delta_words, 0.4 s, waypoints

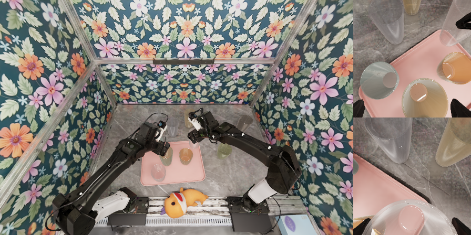R 105 711 463, -38 79 48, 78 0 62, 82. L -84 666 377, 34 76 55, 85 0 -53, 93. Camera 888, 0 78 63, 100 0 0

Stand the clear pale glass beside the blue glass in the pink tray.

R left 5 down 24 tipaway 1 ccw 1 tipleft 1 close 5 L right 1 tipaway 0 open 1
